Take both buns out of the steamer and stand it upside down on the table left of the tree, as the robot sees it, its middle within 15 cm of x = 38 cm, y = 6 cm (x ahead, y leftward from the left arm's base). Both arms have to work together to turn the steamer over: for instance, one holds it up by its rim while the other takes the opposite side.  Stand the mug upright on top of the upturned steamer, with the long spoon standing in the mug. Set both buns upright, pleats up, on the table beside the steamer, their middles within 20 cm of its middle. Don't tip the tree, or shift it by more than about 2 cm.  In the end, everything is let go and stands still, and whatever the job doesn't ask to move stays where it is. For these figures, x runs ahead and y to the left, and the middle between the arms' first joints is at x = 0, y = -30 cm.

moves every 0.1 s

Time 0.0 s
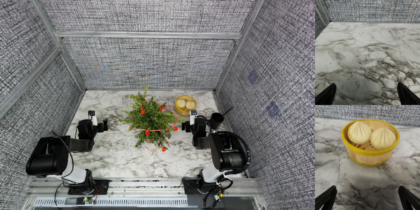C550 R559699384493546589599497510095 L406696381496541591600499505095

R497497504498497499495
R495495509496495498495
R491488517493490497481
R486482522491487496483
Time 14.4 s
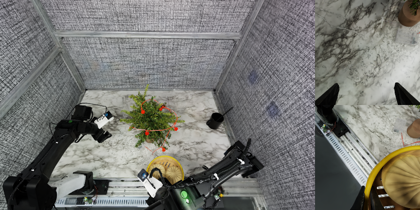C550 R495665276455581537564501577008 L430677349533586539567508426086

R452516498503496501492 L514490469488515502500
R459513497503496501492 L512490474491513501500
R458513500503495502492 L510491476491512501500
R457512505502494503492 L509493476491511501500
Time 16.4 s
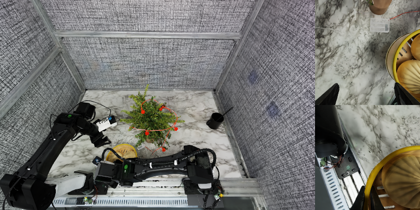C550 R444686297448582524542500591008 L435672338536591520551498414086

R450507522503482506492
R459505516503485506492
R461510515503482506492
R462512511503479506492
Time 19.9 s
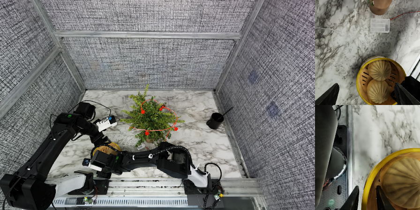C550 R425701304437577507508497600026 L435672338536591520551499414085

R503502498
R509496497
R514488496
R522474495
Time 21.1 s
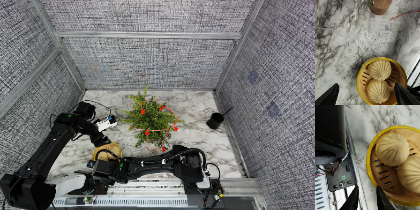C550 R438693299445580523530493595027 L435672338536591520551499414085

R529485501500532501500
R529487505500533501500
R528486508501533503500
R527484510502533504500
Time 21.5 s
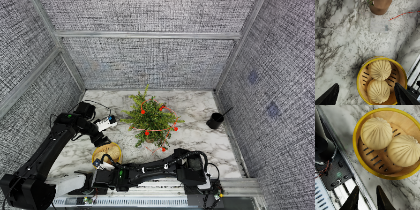C550 R444693299455580539555492583027 L435672338536591520551499414085

R526481512502532505500
R524479514503532506500
R523477516503531507500
R523479517504531507500
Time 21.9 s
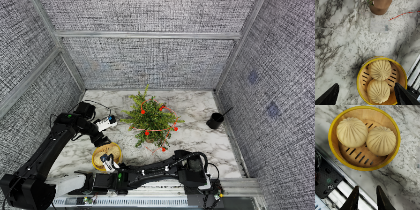C550 R450690302464578552577493564027 L435672338536591520551499414085

R525483518505531506500 L498507492500501500500
R526485518506530505500 L496515484
R525489516506527504500 L495524475500502500500
R523494513506523502500 L496528472500503500500
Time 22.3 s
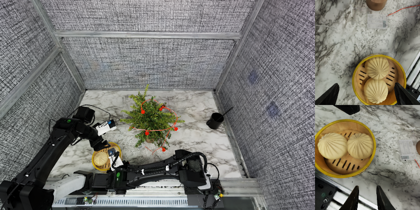C550 R455687307474574562591497541027 L434676333536591520550499414085

R521496511506519501500 L498526477500504500500
R518495509506516501500 L499522483500503500500
R515494508506512501500 L500519488500503500500
R513493506505510500500 L501517490
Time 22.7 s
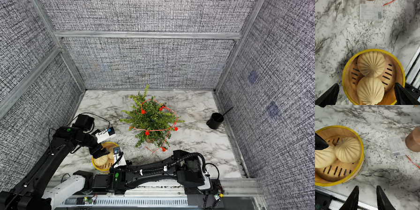C550 R459687309481572567596500528027 L433682328536591519549499413085

R511494505505508499500 L501515492
R510494505504507499500 L501514492500503499500
R509495504504506498500 L501513493
R509495504504505498500 L502513492
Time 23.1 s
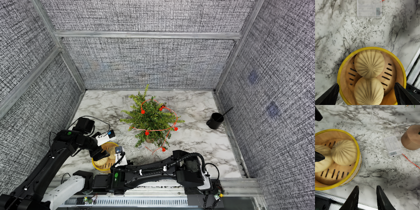C550 R460687310484571568597501522027 L433685326536591519548500412085

R509495505504505498500 L502512492
R509495505504505498500 L502511493
R508495504504504498500 L502509494
R507495504504503497500 L502507495
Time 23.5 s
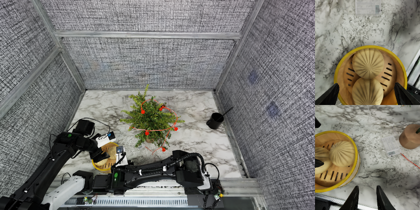C550 R461687310485571569598502520027 L433687325536591520548500412085

R507495503504502497500 L503506496
R506495503504502497500 L503505496
R506495503504502497500 L502505496
R505496502503501497500 L502506495
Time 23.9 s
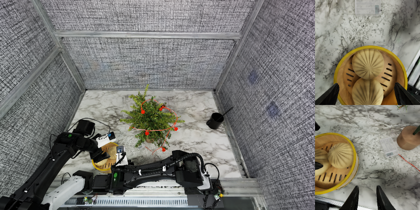C550 R462686311487569571598500518027 L433687325536591520547500412085

R504498501502500498500 L502505496
R503499500 L502502497
L502500499
hold
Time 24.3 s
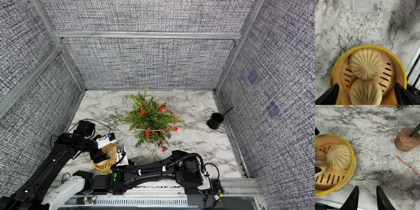C550 R462685311488568572598499518027 L433688324536591519547499412085

hold
hold
hold
hold
L502505501500497500500
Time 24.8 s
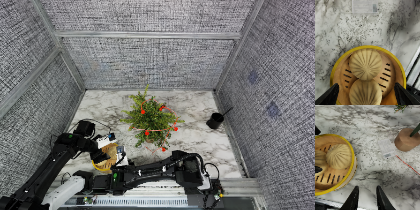C550 R462685311488568572598498518027 L434688324537591519546499411085

L504510502500494501500
L507520504500492501500
L506524508500489501500
L504523512500488502500
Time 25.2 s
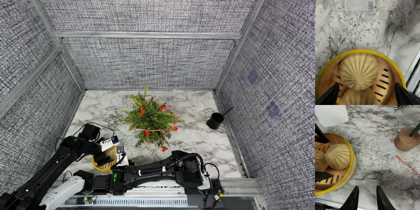C550 R463686311488568572598498518027 L437695322537591517548497412085

L502518515502490502500
L502514516503492502500
L501513514503493502500
L500511512502494502500
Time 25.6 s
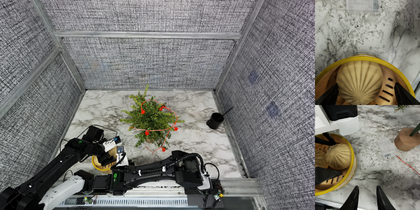C550 R462686311488568572598498518027 L439699324537591520551498414085

L499509511502495502500
L499509509501495502500
L499508507500496502500
L499508506500496502500
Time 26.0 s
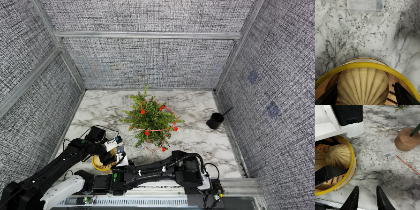C550 R462686311488568572598498518027 L440702326537591520552498414085

L498509507500496502500
L498507506501496502500
L497505505500496502500
L497503505501496502500
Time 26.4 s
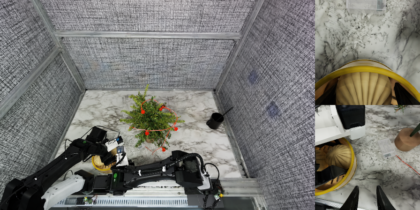C550 R462686311488568572598498518027 L441704326537591520552498414085

L496502505500496503500
L496502504500496503500
L495502504500496503500
L496501504501497502500
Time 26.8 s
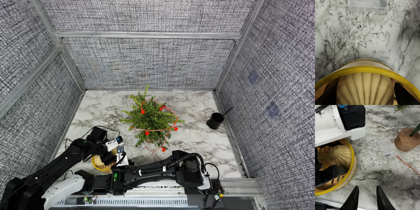C550 R462685311488568572598499518027 L440704327535591521553499415085

L497500503501498501495
L498500502500498501495
L499500501500499500490
L500500501500499500490
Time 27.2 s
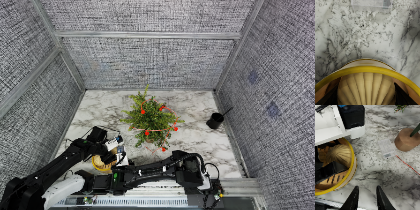C550 R462685311488568572598499518027 L440704327534591522555499416076

L500499501500500500490
L500499500500500500490
L500499500500500500490
L501499500500501500490
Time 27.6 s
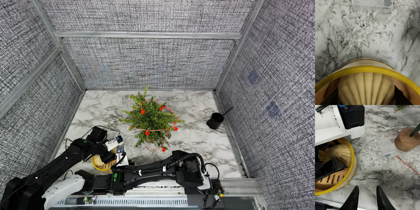C550 R462685311488568572598499518027 L440704327534592522555499416068

L500499500500501500495
L500499500500500500495
L500499500500500500495
L501499500500501500505
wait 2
L500491500
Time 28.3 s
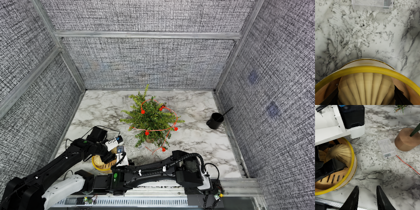C550 R462685311488568572598499518027 L440704327534592521555499416068

L500483500
L501468500
L500458499
L489462504502494499500
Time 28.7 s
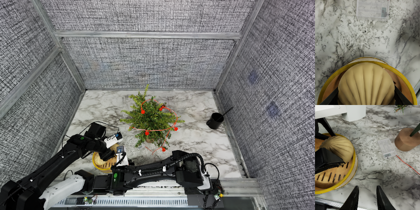C550 R462685311488568572598499518027 L440694329534591523555500417068

L477473508501486498500
L466489511499483499500
L464495515497484500500
L466495519498487500500
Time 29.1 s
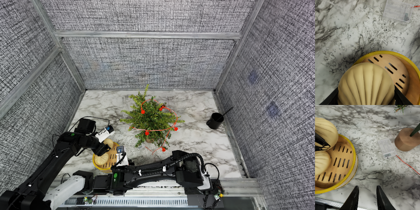C550 R462685311488568572598499518027 L429690334528591530571501430068

L469496524499489499500
L470499526500491499500
L471500529501492498500
L483498523503496498500
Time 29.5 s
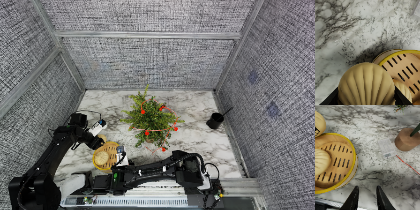C550 R462685311488568572598499518027 L417691341523593529581498442068

L482499525504496498500
L479500527504495499500
L471502533503492499500
L479501526504494499500
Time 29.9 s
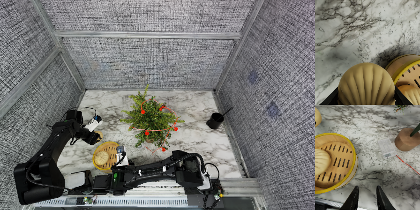C550 R462685311488568572598499518027 L410692348520593531586498449068

L478502525504494499500
L475503526504493499500
L468506530504491499500
L477504524504494500500
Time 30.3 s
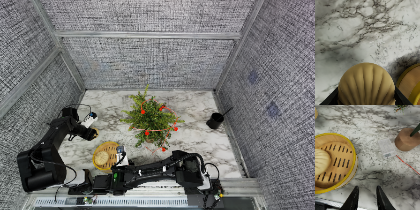C550 R462685311488568572598499518027 L401695354517593532590498457068

L477504524504494500500
L473505526504493500500
L464508530504490500500
L473507522504492500500
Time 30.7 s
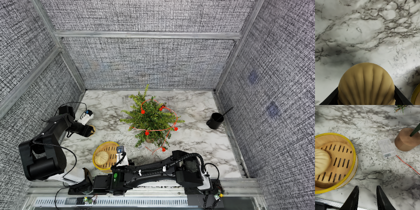C550 R462685311488568572598499518027 L393698361515593535593499464068

L474507522504492500500
L474507522503491500500
L470509524503489500500
L476507519503491500500
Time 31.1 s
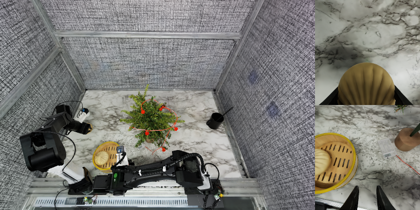C550 R462685311488568572598499518027 L386701367512592537596499472068

L480508514502490500500
L483508512502489500500
L485509511501490500500
L488511508501492500500
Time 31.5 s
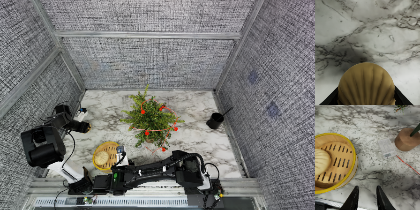C550 R462685311488568572598499518027 L382704369509592538598499479068

L492510506501494500500
L493510504502495500500
L495509502501496500500
L496512499
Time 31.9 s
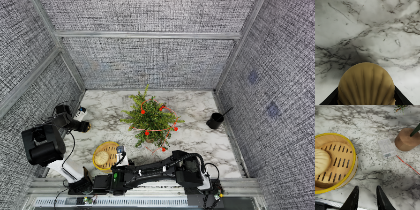C550 R462685311488568572598499518027 L381705371508591540598500482068

L498515497
L498516496
L498515496
L498512497
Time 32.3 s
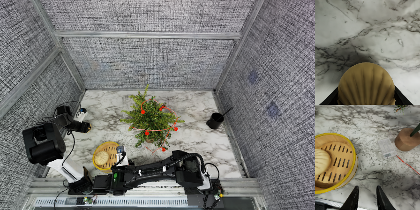C550 R462685311488568572598499518027 L381708371508591540598500482068

L498510496
L499508496
L499508496
L499508495
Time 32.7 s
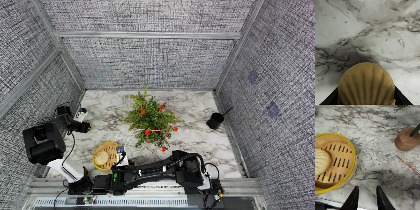C550 R462685311488568572598499518027 L381708371507591540598500482068

L499508495
L499507496
L499504498
hold
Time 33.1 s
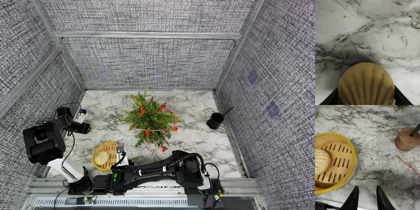C550 R462685311488568572598499518027 L380710370507592539599499484068

hold
hold
hold
L500500499500501500522
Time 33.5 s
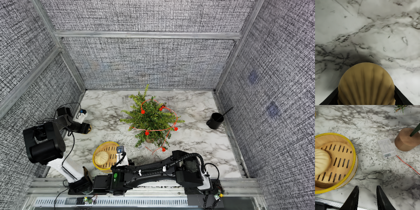C550 R462685311488568572598499518027 L380710370507592539599499484072

L500500500500501500522
L500500499500501500514
hold
L501491496
L500483492
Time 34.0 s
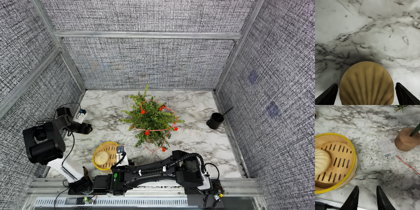C550 R462685311488568572598499518027 L380710370507592539599499485089

L499468486
L498452482
L504439477500505503500
L511433472499509505500
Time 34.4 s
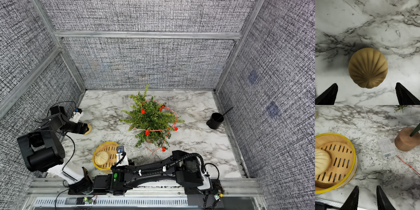C550 R462685311488568572598499518027 L379698365506592539599500485089

L528453471495513505500
L539475471491515504500
L547494474488517504500
L549502475488517503500
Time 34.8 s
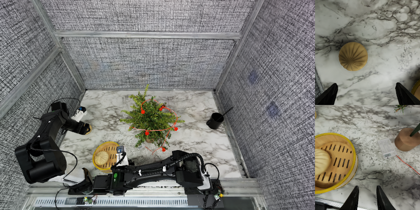C550 R462685311488568572598499518027 L389690359507594533596503471089

L547503474489515504500
L545501474490514505500
L530498481493509504500
L527496478494508504500
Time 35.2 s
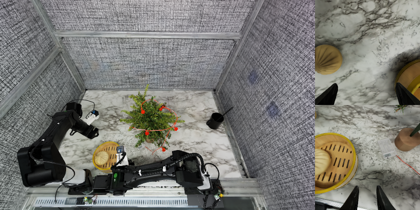C550 R462685311488568572598499518027 L403691354508597523589503455089

L528496473494508504500
L535495468493511505500
L527495474495508503500
L521495471495508504500
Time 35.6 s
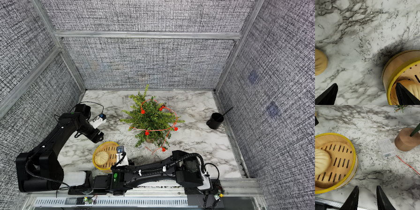C550 R462685311488568572598499518027 L412690347507598518584504445089

L519497465495509504500
L525496457494513505500
L518495466495509503500
L514496465494509504500
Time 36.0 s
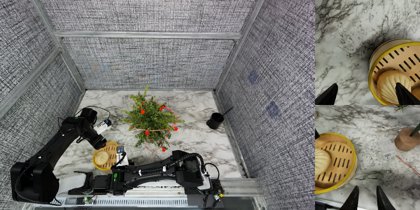C550 R462685311488568572598499518027 L419689338506599514576505435089

L512497464494510505500
L514498460493512505500
L509497468494509504500
L504496472493507505495
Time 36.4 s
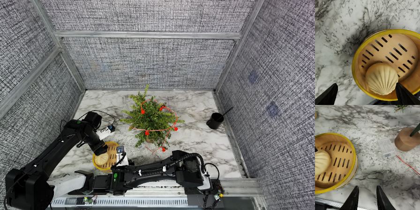C550 R462685311488568572598499518027 L423689331504599510568505426089

L503497475493507505495
L504496475493507506500
L503495477494506505500
L502494480495505505500
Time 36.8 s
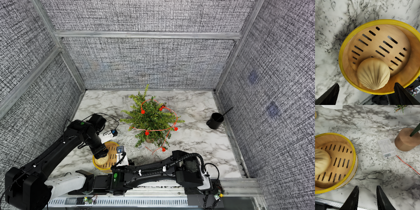C550 R462685311488568572598499518027 L425689325501600504561502421085

L500494485496503504500
L499493487495504505500
L499492487494505507500
L500491487493507508500
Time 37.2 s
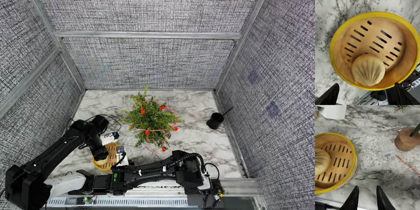C550 R462685311488568572598499518027 L426689322497600499557501418085

L500492488493506508500
L498492490493506509500
L497492491492506511500
L497492493494504509500
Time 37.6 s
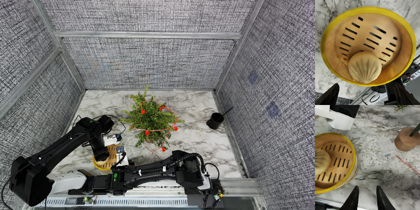C550 R462685311488568572598499518027 L427689321489599492551499414085

L496492494496502506500
L495492494498500504500
L496492494499500503500
L497492495
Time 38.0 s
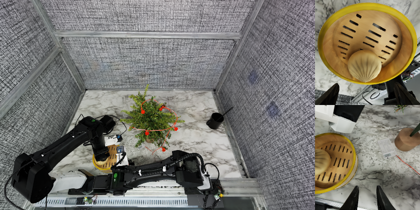C550 R462685311488568572598499518027 L427688320486599491550499414085

L497493495
L498494496
L498496496
L499497498
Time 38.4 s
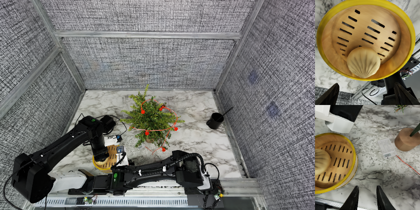C550 R462685311488568572598499518027 L426687319484598490550499414085

L499498499
hold
hold
hold
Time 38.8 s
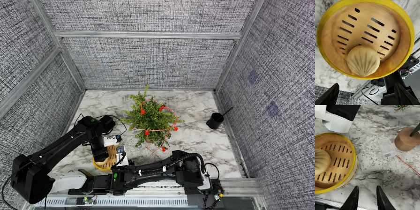C550 R462685311488568572598499518027 L426687319484598490550499414085

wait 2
L500505502500504500500
L499509503500508499500
L497521504501512499500
L495531503500515500500
L496528503500513500500
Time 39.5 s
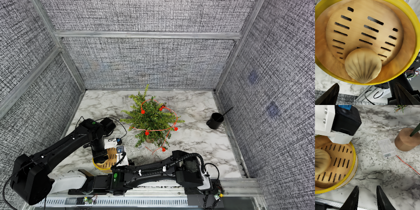C550 R462685311488568572598499518027 L425692319483598491542499409085

L497525505501509499500
L498523506502506498500
L497523503501503499500
L497520503
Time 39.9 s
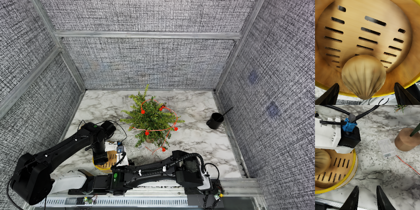C550 R462685311488568572598499518027 L424697319483598492537499407085

L498517503
L498516503
L498515501
L497515501
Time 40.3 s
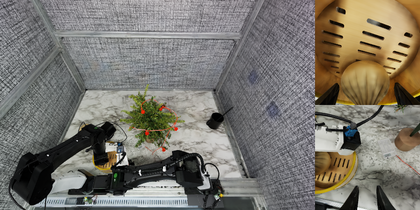C550 R462685311488568572598499518027 L424701319484598494537500407085

L497516500
L496514500
L497511500
L497509500
